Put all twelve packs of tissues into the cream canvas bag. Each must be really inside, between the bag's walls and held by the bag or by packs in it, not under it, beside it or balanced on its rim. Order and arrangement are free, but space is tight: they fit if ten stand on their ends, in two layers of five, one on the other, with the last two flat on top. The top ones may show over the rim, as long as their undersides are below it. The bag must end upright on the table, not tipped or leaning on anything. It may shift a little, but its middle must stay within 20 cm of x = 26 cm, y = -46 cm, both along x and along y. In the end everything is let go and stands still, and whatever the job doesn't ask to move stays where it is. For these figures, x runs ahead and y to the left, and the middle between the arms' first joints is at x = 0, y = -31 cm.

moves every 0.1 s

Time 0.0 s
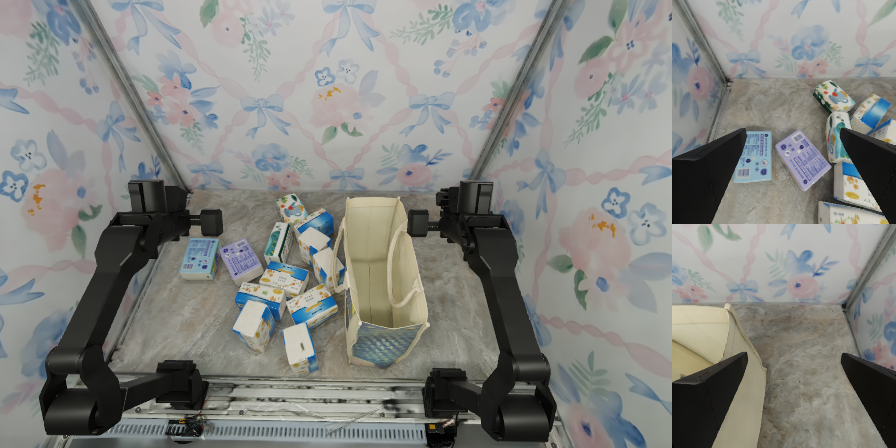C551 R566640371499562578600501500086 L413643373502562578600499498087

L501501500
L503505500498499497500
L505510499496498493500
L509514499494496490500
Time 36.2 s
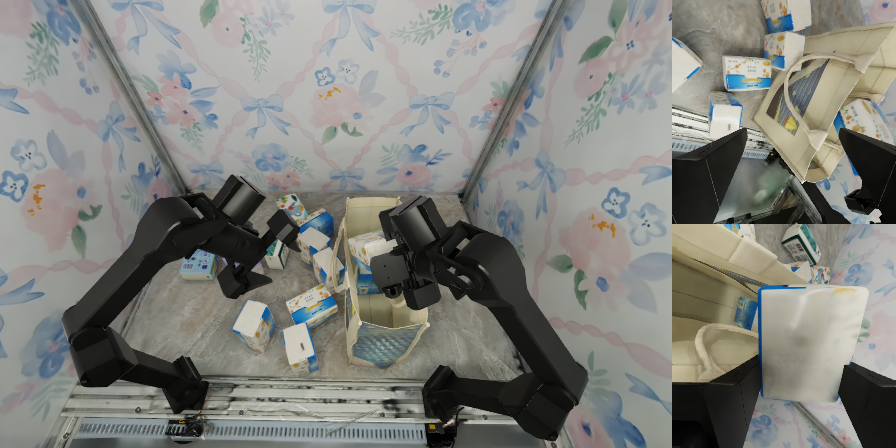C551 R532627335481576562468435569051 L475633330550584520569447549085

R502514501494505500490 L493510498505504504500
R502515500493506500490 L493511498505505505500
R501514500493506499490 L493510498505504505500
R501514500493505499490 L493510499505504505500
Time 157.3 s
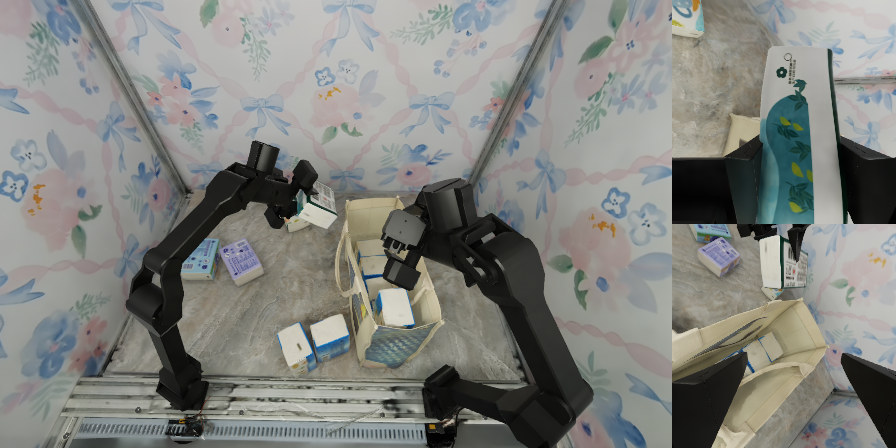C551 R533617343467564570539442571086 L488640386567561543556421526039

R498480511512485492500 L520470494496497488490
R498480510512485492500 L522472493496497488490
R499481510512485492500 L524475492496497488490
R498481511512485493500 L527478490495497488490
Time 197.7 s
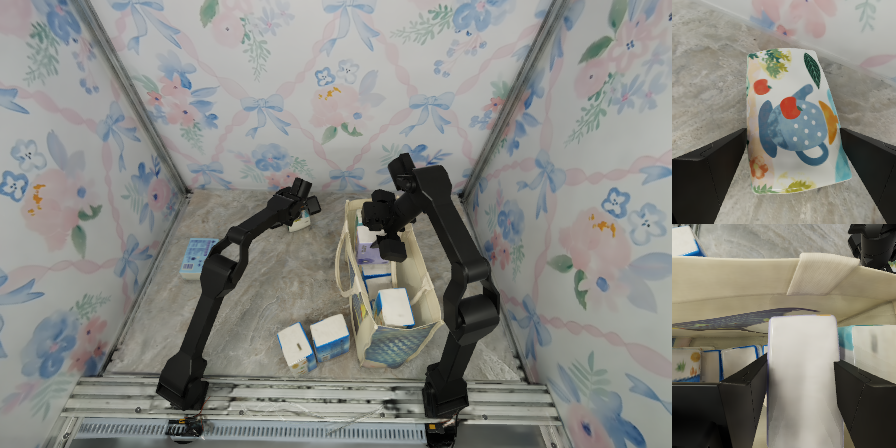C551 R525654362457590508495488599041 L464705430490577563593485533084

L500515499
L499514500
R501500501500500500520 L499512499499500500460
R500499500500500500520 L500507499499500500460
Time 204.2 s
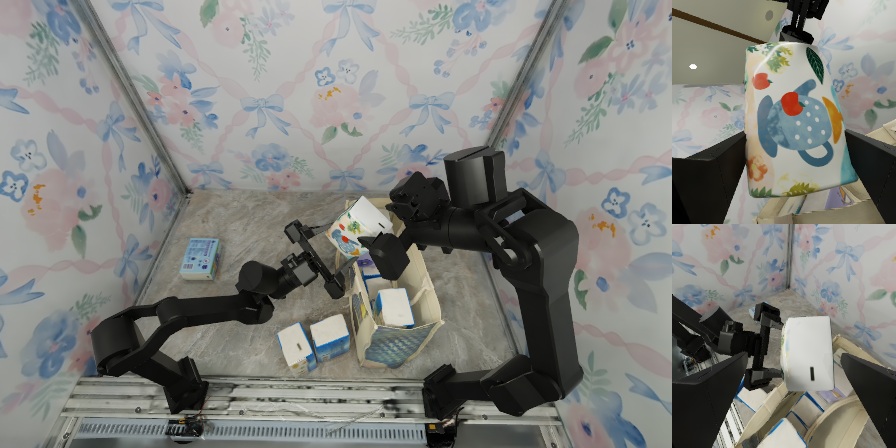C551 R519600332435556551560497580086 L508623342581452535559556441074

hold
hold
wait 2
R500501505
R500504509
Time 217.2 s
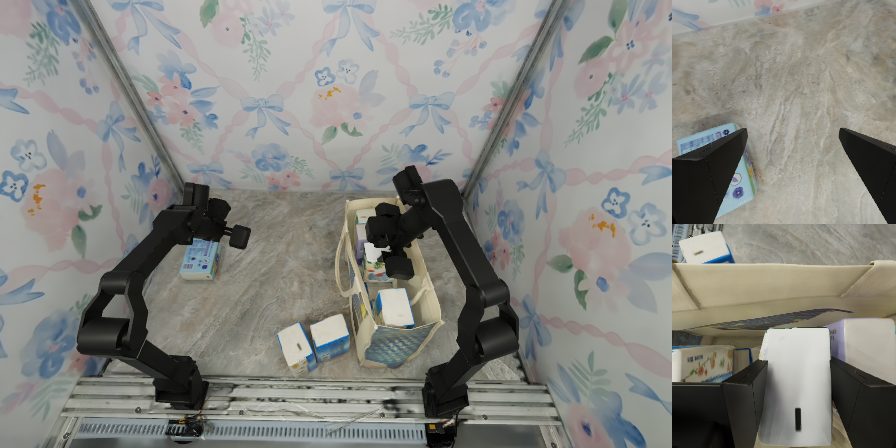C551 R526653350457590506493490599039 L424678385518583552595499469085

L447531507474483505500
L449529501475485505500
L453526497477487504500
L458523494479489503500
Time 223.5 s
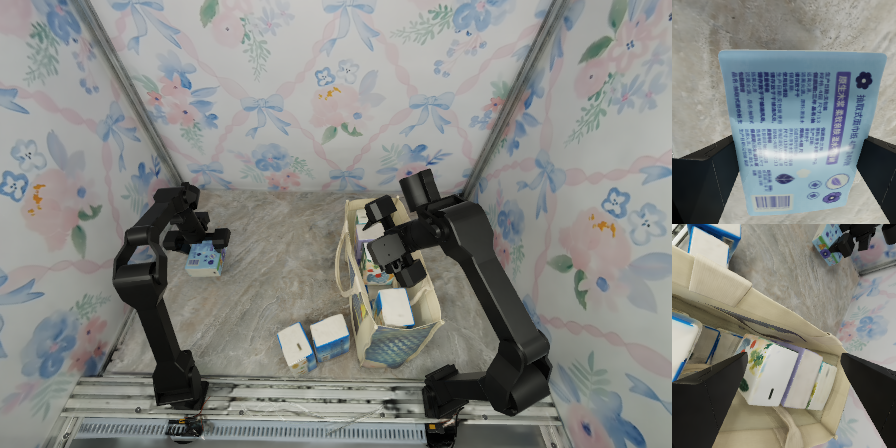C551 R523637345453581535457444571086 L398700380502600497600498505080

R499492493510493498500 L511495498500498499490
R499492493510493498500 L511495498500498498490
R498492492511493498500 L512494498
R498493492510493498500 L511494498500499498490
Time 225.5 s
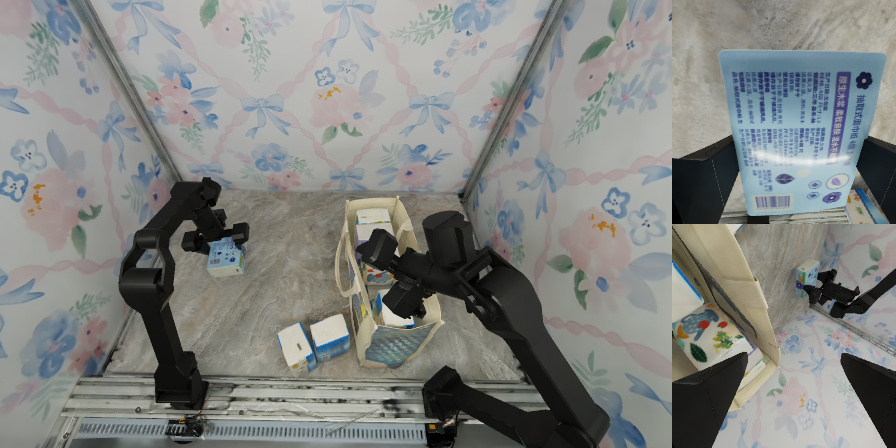C551 R520625330439556556431428498086 L418691376512599495599489513080

R500497496506497499500 L505496499
R500497496505497499500 L504496499
R500497496505497499500 L503496499
R500498497504498499500 L502497500501499499490
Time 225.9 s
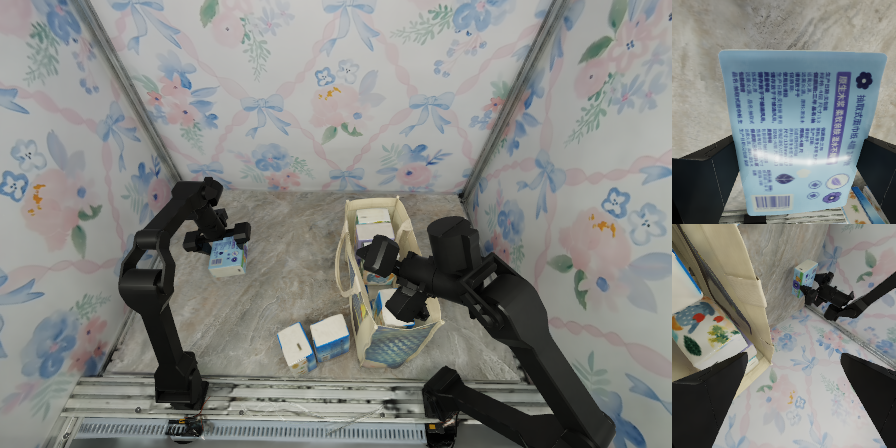C551 R520624328438553558430429490086 L420690375513599495598488513080

R499498497503498499500 L503497500
R500498497504498499500 L504496499
R500498497504498499500 L504496499
R500498497504498499500 L504497499500499499490
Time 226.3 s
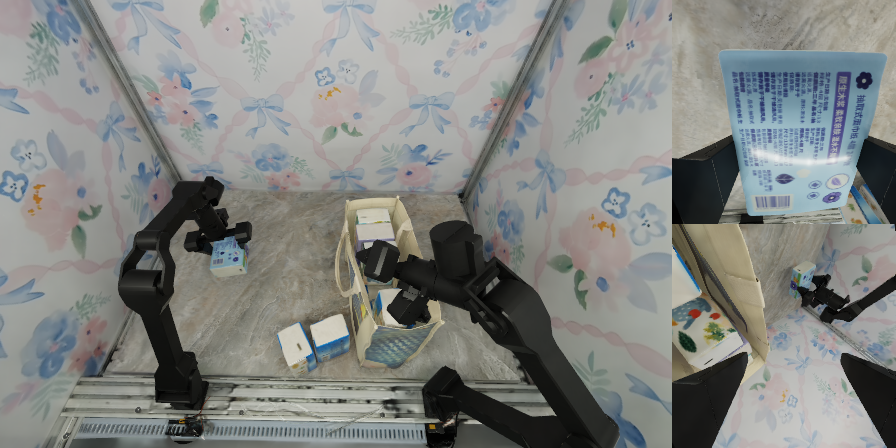C551 R520623327437551558430431484086 L421690375513599496598487514080

R500498497504498499500 L504496500
R500497497504497499500 L504495500
R499498497504497499500 L504496500
R500497497505498499500 L504496499500499499490
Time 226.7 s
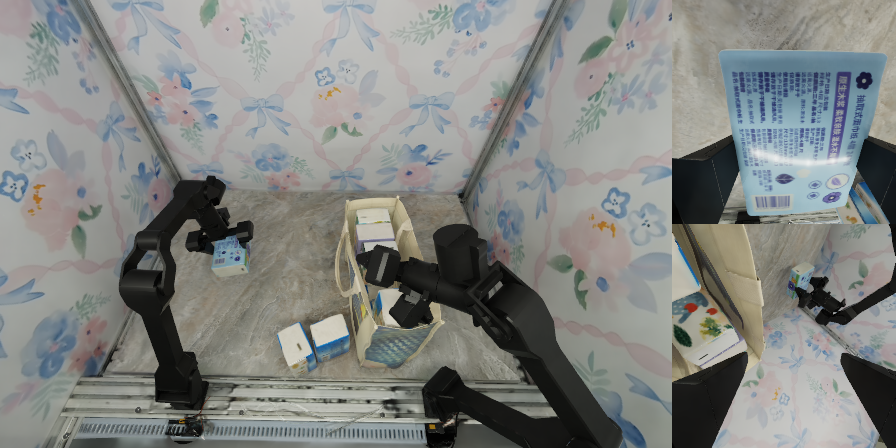C551 R520622326435548559429433477086 L423689375514599495598487515080

R500499498503499499500 L502497500
L501497500
hold
L501498501
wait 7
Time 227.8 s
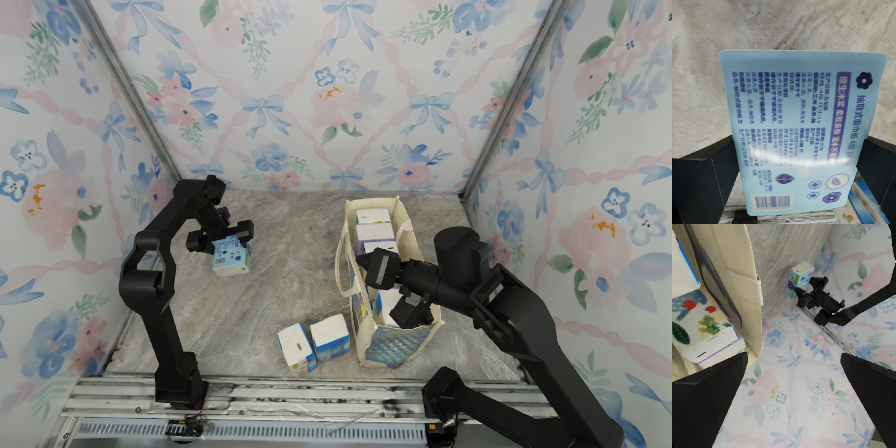C551 R520622325435548559429434476086 L423688374515599496598486516080

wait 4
L520487495500498496490
L541475489500495492490
L552466487501494490490
L550466485500494490490
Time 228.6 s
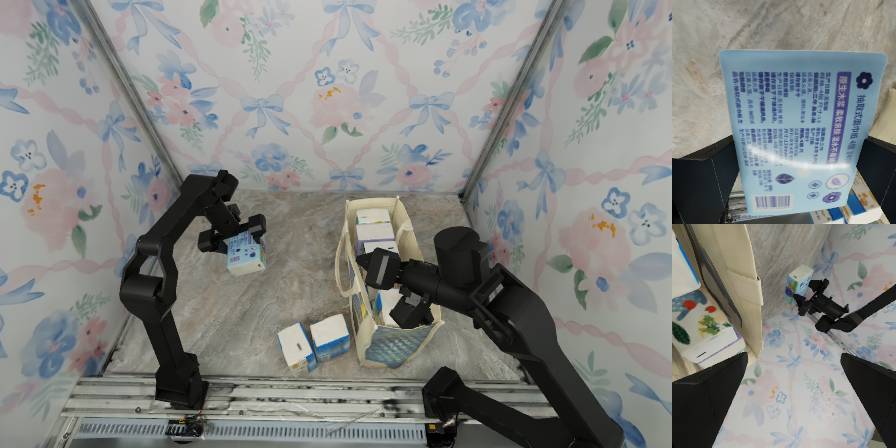C551 R520622325435548559429434476086 L438678370524597497595477522080

L548466486501493490490
L549466485501493490490
L549466484501494490490
L548465484501494490490
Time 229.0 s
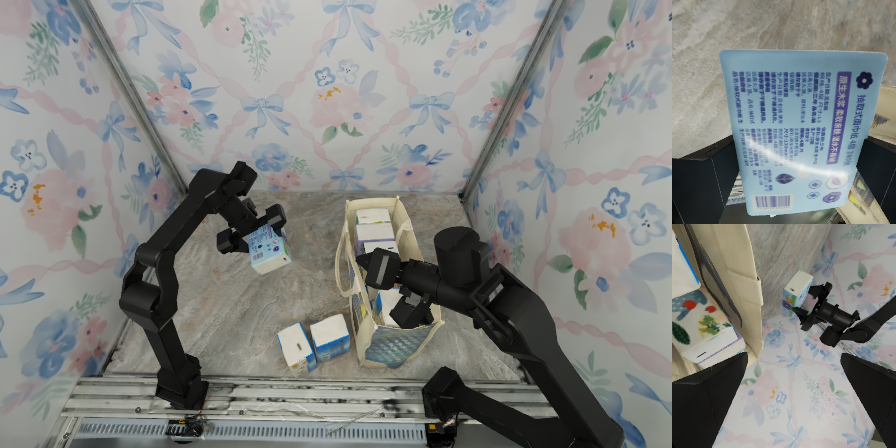C551 R520622325435548559429434476086 L458665365537593502588464530080

L548466483502493489490
L548466483502493489490
L547466482502494489490
L546465482502494488490
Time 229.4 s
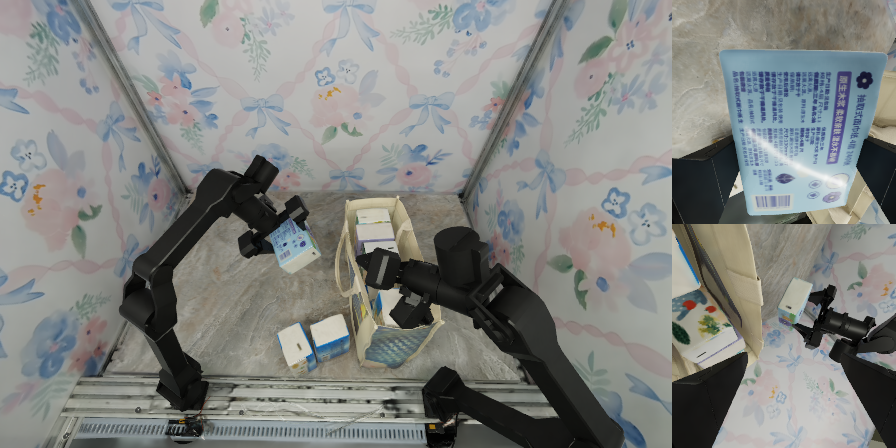C551 R520622325435548559429434476086 L477651358549587509579451537080

L546466482503494488490
L547466482503494488490
L546466481503493488490
L545466480502493487490
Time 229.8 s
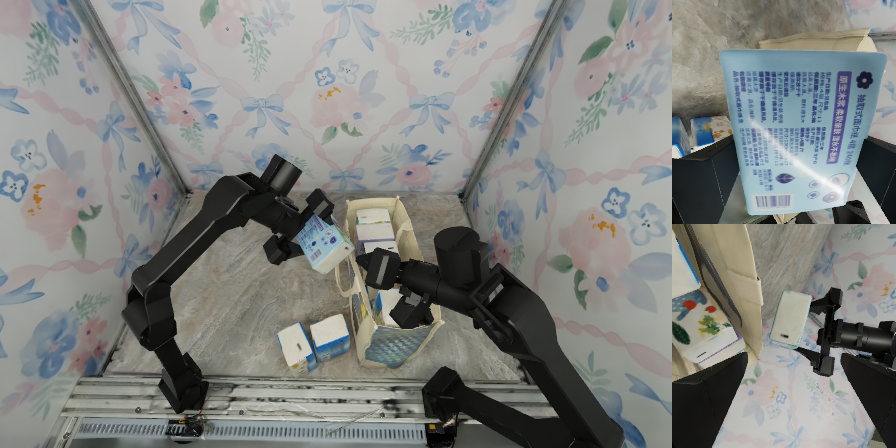C551 R520622325435548559429434476086 L496638350561577518566438542080

L540470483502494488490
L534474486502496490490
L525481490502497493490
L520485491501497494490
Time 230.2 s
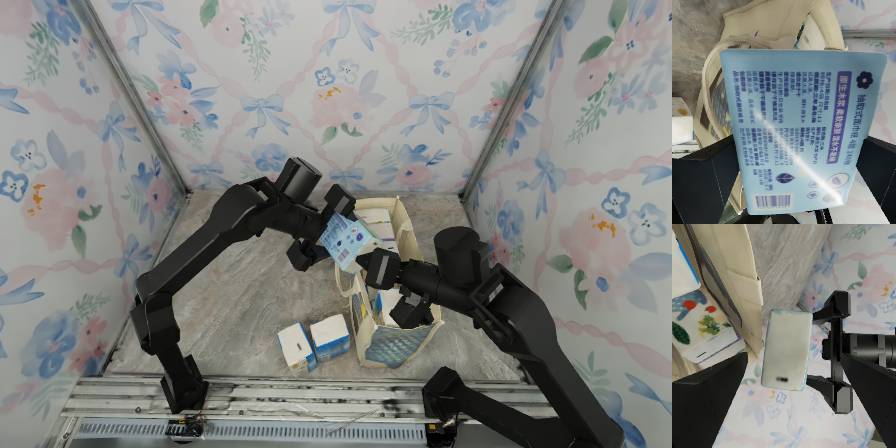C551 R520622325435548559429434476086 L509628345569568524555429543080

L511493496500498497490
L504498499
hold
hold
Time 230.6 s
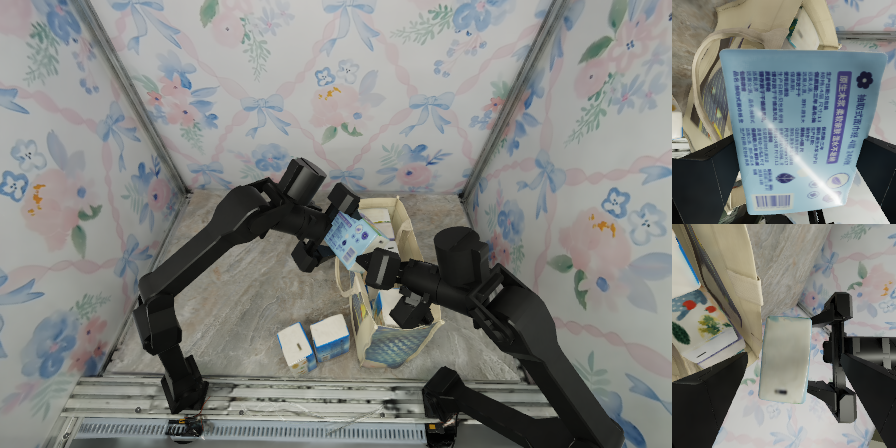C551 R520622325435548559429434476086 L510627344570567525553428544080

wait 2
R499503504
R499506507
R499507508
R498507508
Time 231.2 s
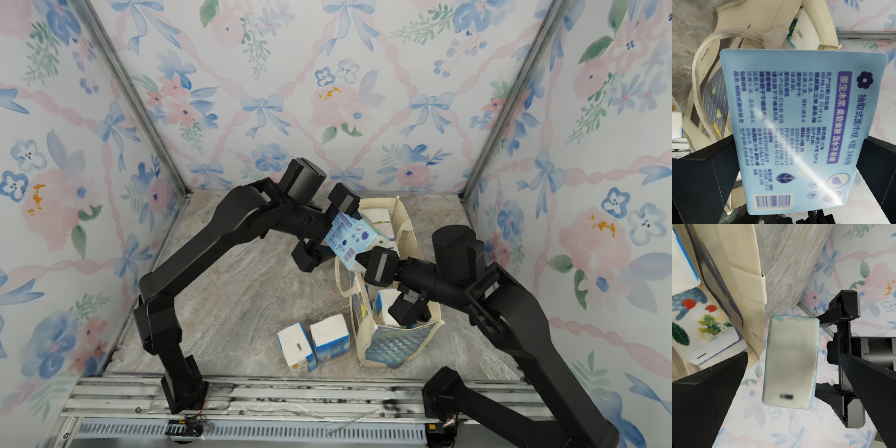C551 R520624328435548560429434476086 L510627344570567525553428544080

R498507507
R499505505
R498503504
R496502504
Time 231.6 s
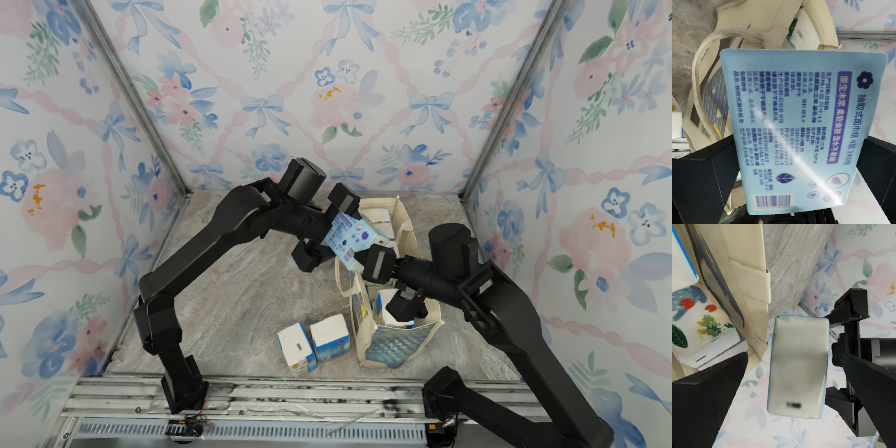C551 R519626330435548559429434476086 L510627344570567525553428544080

R496502504
R497502505
R497502504
R496502503
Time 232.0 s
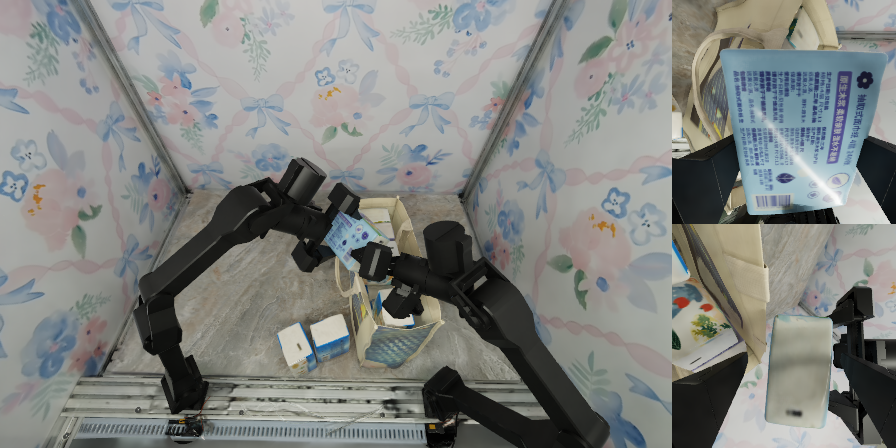C551 R518626332435548559429434476086 L510627344570567525553428544080

R497502503
R497502504
R497501504
R497502504
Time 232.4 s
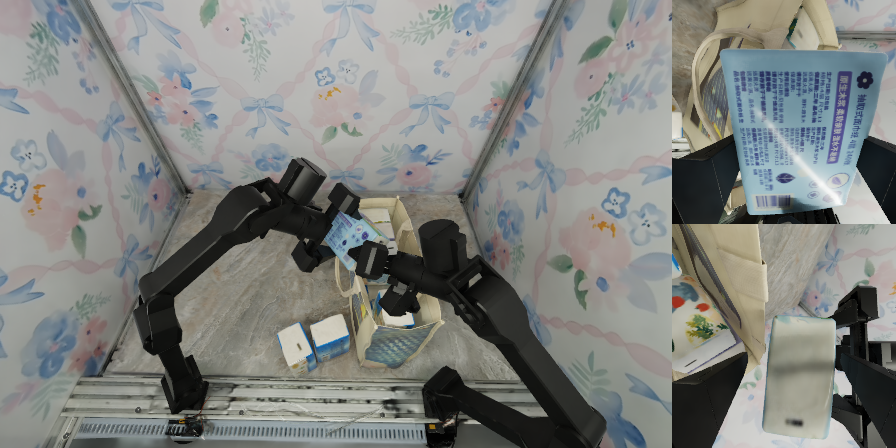C551 R517627333435548559429434476086 L510627344570567525553428544080

R497502504
R497502504
R497502503
R497502503
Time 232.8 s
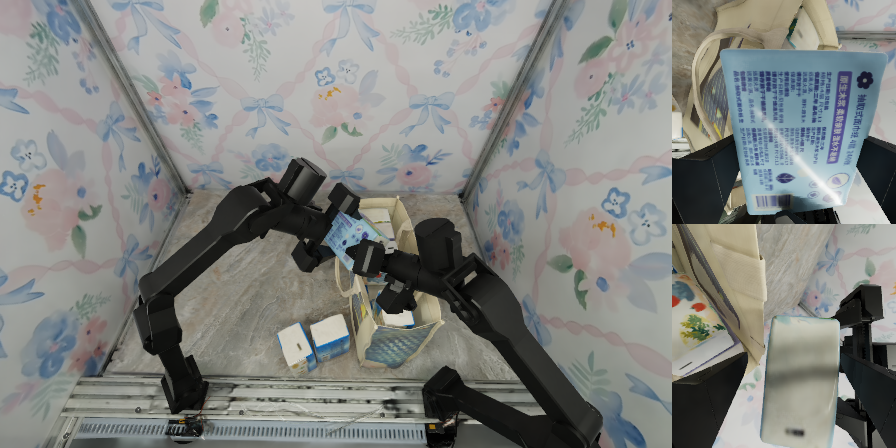C551 R515628334435548559429434476086 L510627344570567525553428544079

R498502503
R499501501500500501460
R499500500500500501460
R500500500499500500460
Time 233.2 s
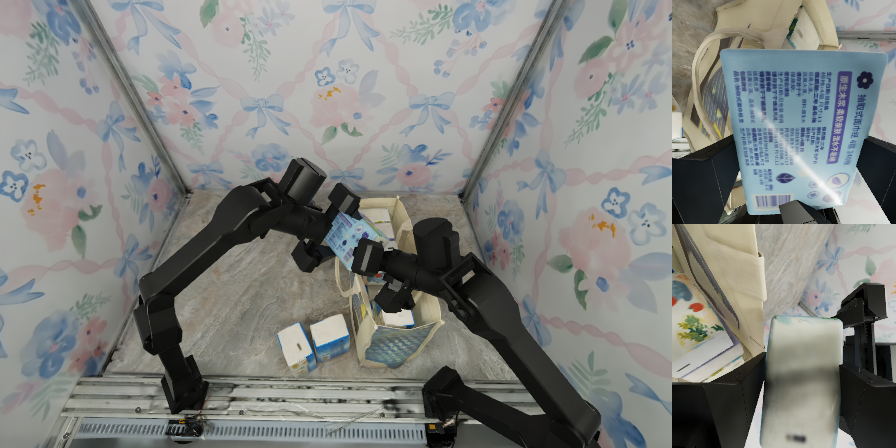C551 R515628335435548559429434476046 L511627344570567525553428544079

R500500500500500500460
R499500500500500500460
R500500500500500500460
R500499500500500500460
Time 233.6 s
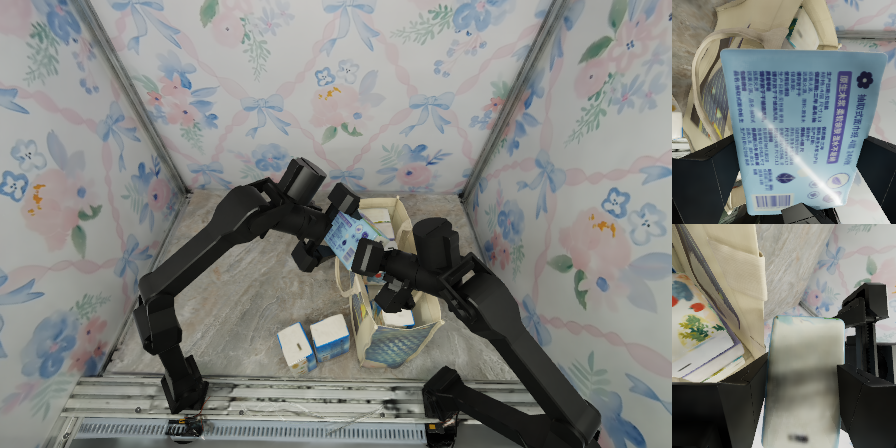C551 R515628335435548560429434476041 L510627344570567525553428544079

R500500500500500500460
hold
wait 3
L500500499500500500514
L500500500500500500507
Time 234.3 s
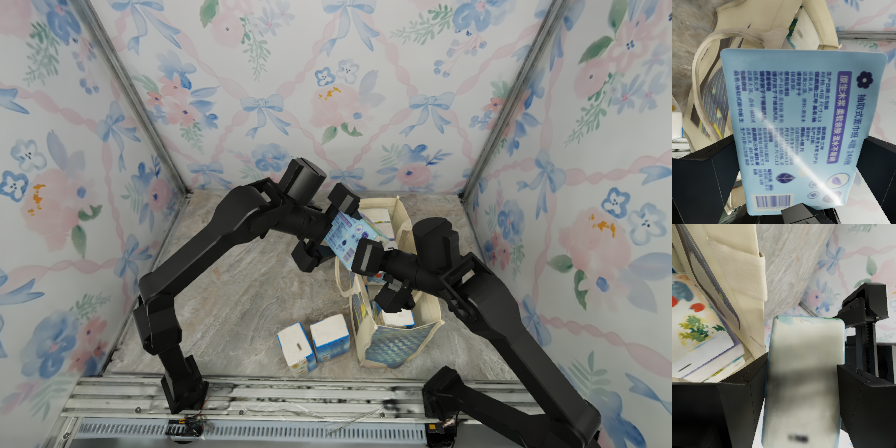C551 R515628335435548559429434476041 L510627344570567525553428544080

L500500500500500500507
hold
hold
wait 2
L496496498
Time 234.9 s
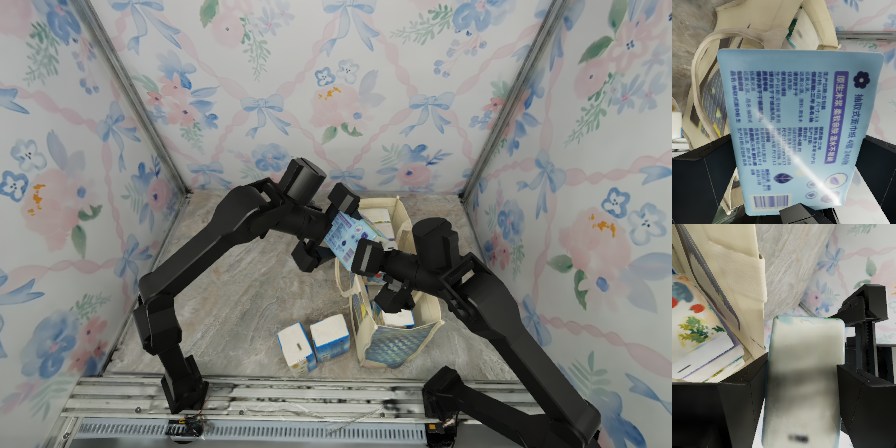C551 R515628335435548559429434476041 L510627344570567525553428544087

L491492497
L489490496
L488488496
R502501501 L492491497
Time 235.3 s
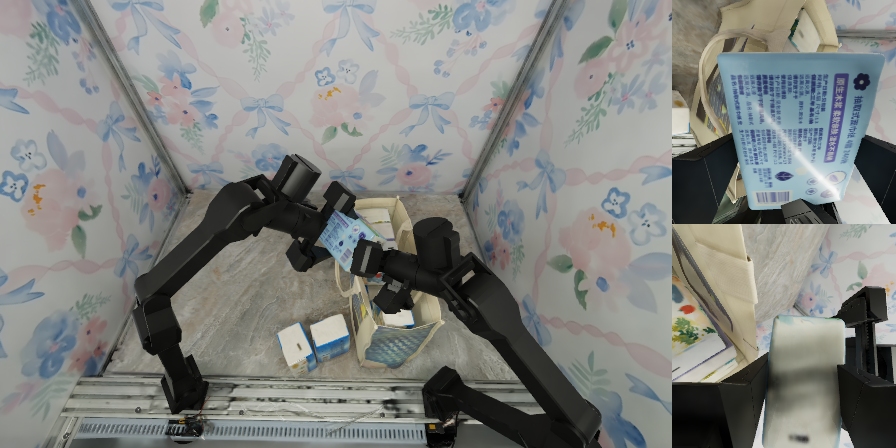C551 R513627334432546557431432473041 L508625343570568523554429545087

R506495499494506503490 L486487495502500500500
R510490496488511507490 L479482492502501500500
R510489496488511508490 L479484490504504501500
R510493499490511506490 L481492491506506504500
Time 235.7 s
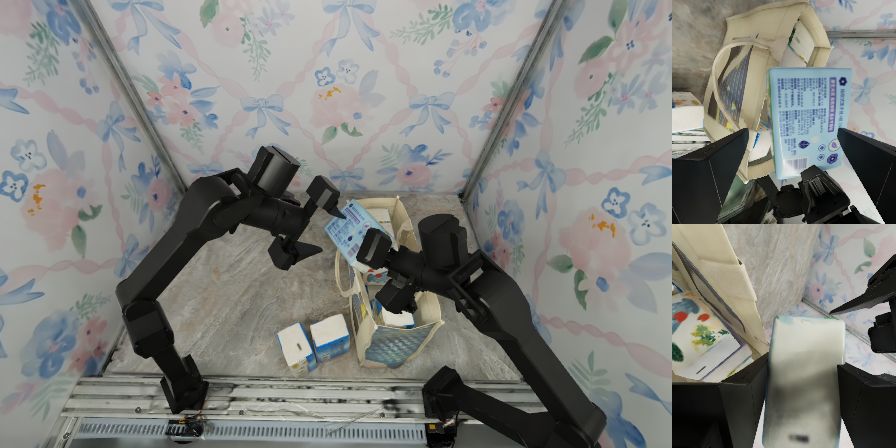C551 R517625333437550560433426492041 L501619340570567524555428542083

R506492497492507505490 L488499491507508505500
R503496497494504504490 L493500494504506503500
R504496496492505505490 L494504493505507504500
R505495495490507505490 L494508492508510506500
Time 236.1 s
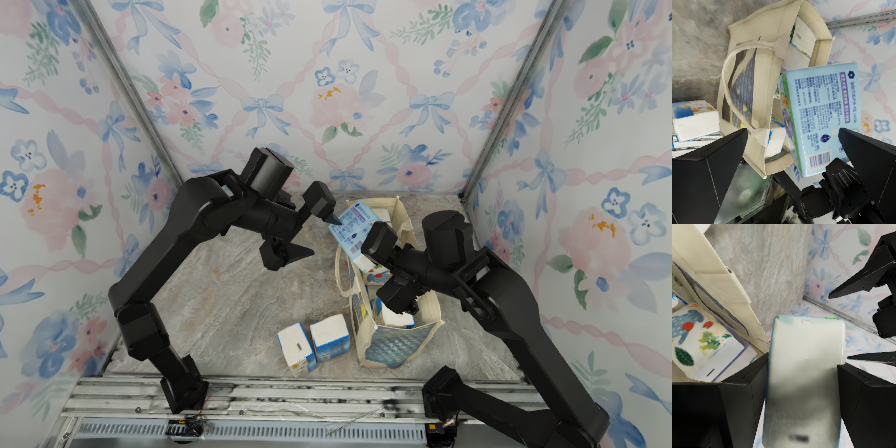C551 R519622332439552560439421505041 L497620337568570522564429528085

R504495496492505504490 L496507494507508505500
R504496496492506505490 L497506494506509504500
R505496495489508506490 L497509493507510505500
R506495493487510507490 L498513493508511507500
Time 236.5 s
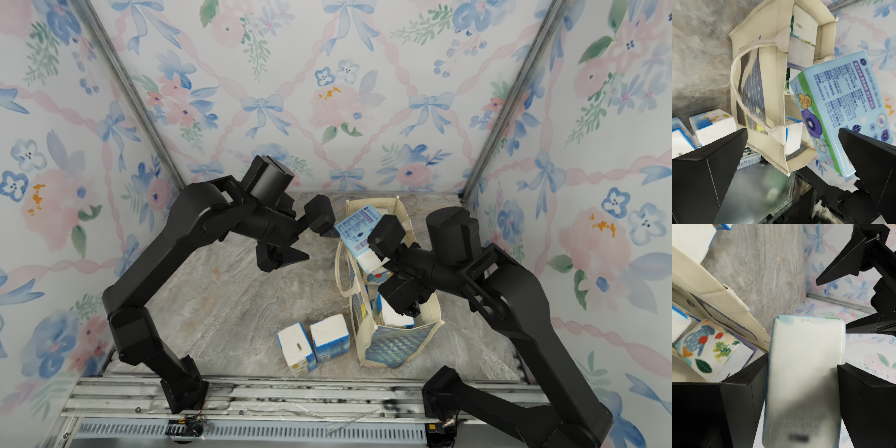C551 R521620329441555559446419522041 L496623334566573519572432511085

R507497494487510507490 L499514493508511507500
R504498496492506504490 L500509496505507504500
R504499496492505504490 L499508496505507503500
R505499495490507504490 L500511495506508504500
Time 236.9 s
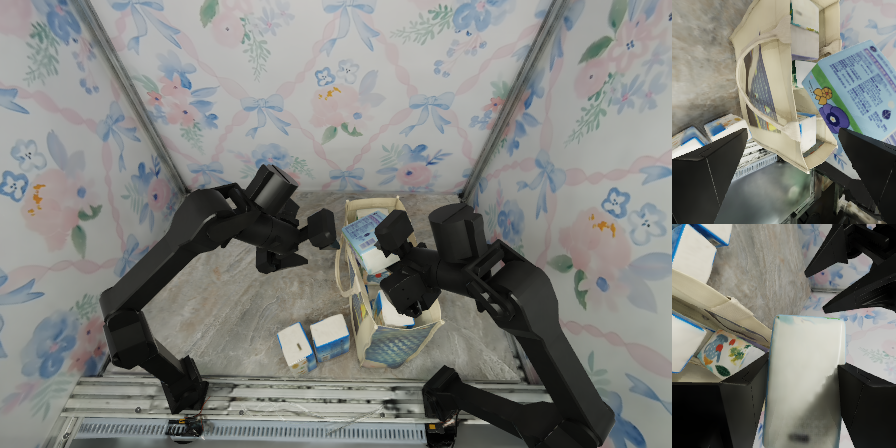C551 R522619328443558558453419536041 L495627333564575518576435499085

R504499496492506504490 L500509496505507503500
R503500496491506504490 L500510496505507503500
R504500496490507504490 L500511496506508504500
R503500496491506504490 L501510497505506504500
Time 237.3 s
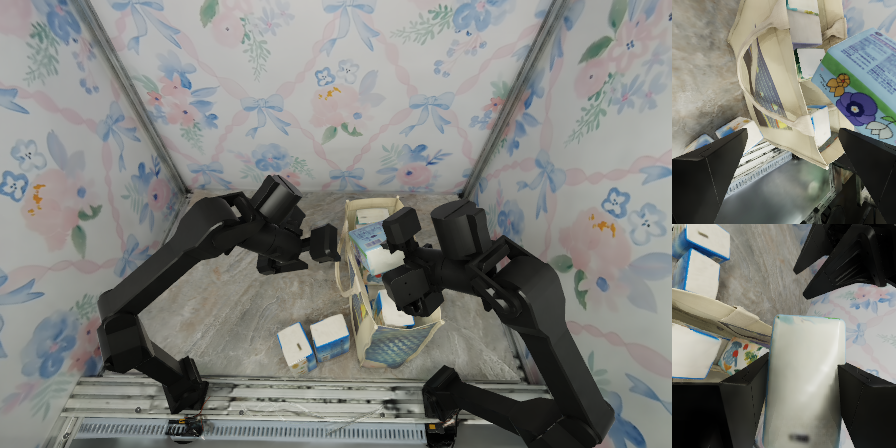C551 R524619326446563555464423553041 L495632330561577516579441483085

R503501496492506503490 L501509496505506503500
R504502496491506503490 L501511495505508503500
R504501496491507504490 L502513495505509504500
R503503497491507503490 L502513496506508504500
